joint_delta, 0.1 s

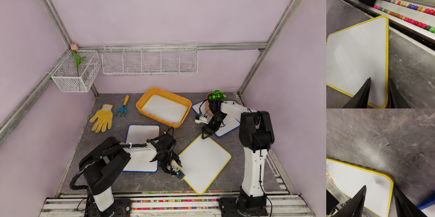R joints 5 129 96 -71 -20 -39, 362 -212 24, -26 31 -91, 61 -68 -41, 54. L joints -49 105 51 -14 31 89, 173 -23 24, -19 -58 -79, -63 69 -36, 36. Camera -45 56 793, 63 -1 -77, -1 -100 0

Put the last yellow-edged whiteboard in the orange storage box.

R514506485506499498499 L501498507515511501499
